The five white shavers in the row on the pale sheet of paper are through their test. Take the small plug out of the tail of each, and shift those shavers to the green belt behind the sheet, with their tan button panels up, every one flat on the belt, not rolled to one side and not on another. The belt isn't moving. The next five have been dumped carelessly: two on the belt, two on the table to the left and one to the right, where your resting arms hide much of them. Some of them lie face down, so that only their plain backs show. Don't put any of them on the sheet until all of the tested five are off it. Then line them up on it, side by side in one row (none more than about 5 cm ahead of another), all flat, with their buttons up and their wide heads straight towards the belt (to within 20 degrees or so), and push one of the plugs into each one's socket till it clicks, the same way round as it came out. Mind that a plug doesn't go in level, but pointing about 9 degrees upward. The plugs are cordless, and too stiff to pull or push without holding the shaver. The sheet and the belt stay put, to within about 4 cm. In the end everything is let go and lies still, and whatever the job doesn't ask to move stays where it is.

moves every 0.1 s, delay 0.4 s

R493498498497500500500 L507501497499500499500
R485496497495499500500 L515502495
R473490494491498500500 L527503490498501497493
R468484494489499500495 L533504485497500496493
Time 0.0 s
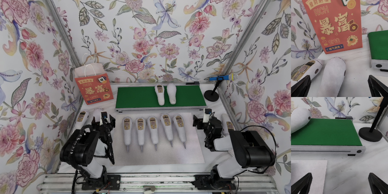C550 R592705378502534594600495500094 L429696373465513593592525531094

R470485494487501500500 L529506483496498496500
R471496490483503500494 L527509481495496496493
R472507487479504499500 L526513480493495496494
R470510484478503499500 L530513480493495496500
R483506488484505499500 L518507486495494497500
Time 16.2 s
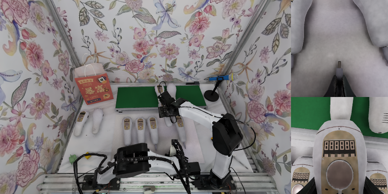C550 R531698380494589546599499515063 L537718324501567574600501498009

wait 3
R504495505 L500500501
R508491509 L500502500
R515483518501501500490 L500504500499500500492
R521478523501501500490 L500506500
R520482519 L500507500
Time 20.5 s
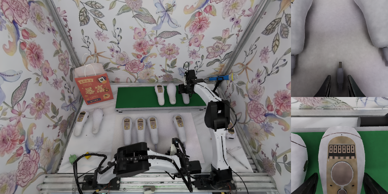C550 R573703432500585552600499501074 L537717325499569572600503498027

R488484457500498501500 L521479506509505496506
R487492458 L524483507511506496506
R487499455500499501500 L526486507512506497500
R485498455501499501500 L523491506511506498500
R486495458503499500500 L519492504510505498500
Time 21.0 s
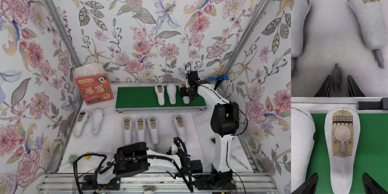C550 R572696418499587549600499503074 L540715325501568574600502496029

R487495458503500500500 L516491504509504497500
R488496458503500500500 L512489503508503497500
R489499457 L510490502506502497500
R489501456501501501500 L507491501505501497500
R490502456501501501500 L506492500504501497500
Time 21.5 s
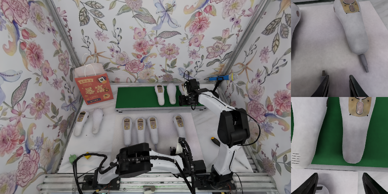C550 R567698400497588547600499508074 L546713327507561579599502490033

R490502457501501500500 L505492500504500498500
R491503457501501500500 L504493500504500498500
R494501469 L504494500503500498500
R497502473 L502495501
R498503475500502500500 L501497501
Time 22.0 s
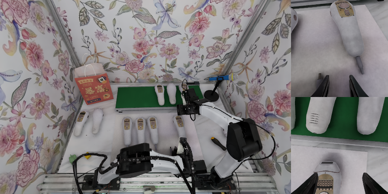C550 R561699383495588547599499512074 L548713328509559580599501488033

R498505472 L501498501
R498504474
R499503478
R502504482499503499500
R503504484499503499500
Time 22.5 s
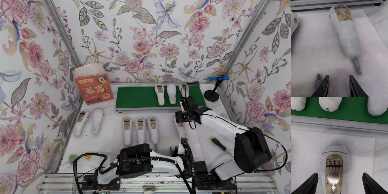C550 R557700371493588548599500514074 L549711328510556582599500488033

R503504485499502498500
R503504484
R503504483
R503504483
R505504486499503498500
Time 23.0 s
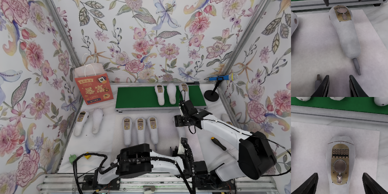C550 R555700366493588548599500515074 L549711328510556582599500488033

R506504489499503498500
R507504491498503498500
R507504491498502498500
R506504491498502498500
R506504491498502498500
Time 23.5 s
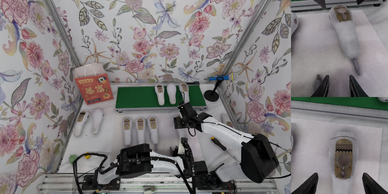C550 R554700363492587548599500515074 L549711328510556582599500488033

R506504492
R505503493
R503502496
R501502498
hold
hold
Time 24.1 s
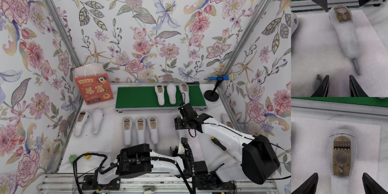C550 R555701362494588548599499514074 L549711328510556582599500488033

hold
R500511503500501500500 L500503498
R499521506 L499505497501500500500
R498534508501502501500 L499508496
R497542511 L499511495502500500500
R496536511502502502500 L498513495
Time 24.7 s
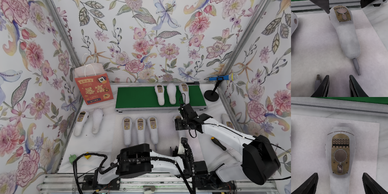C550 R556701361495588547599499513074 L549711328510556582599500488033

R494525513504501502500 L497515496503499501500
R493515515505501503500 L495518497504499501500
R494508513505501503500 L494516499503498501500
R496505510504501502500 L493513500503498501500
R496502508503500502494 L494509501503498501500
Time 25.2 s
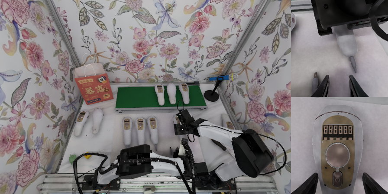C550 R557715359498590543599497512074 L550711326512556582599499487033

R497502507502500501494 L494508501503498501500
R498502506501500501462 L494509501502499502500
R498503505501500501465 L494509501502499502500
R498503504501500501476 L494509500
R498502504501500501476 L496506500
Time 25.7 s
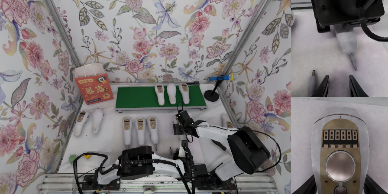C550 R556717361496589546599498511070 L551713325512555583599498487033

R498502503500500501476 L498502500
R499502501
R500502500
hold
R500501499
